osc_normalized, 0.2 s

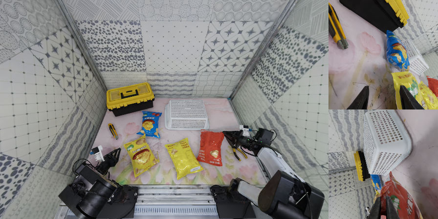R 296 -313 148, 70 59 -41, -30 -28 -91, 7. L 216 352 74, 90 -38 -22, -11 -68 73, 48. Camera -41 61 799, 63 0 -78, 0 -100 0

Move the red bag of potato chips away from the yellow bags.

[-0.004, -0.001, 0.000, 0.000, 0.000, 0.000, 0.89, 0.000, 0.000, 0.000, 0.000, 0.000, 0.000, -0.05]
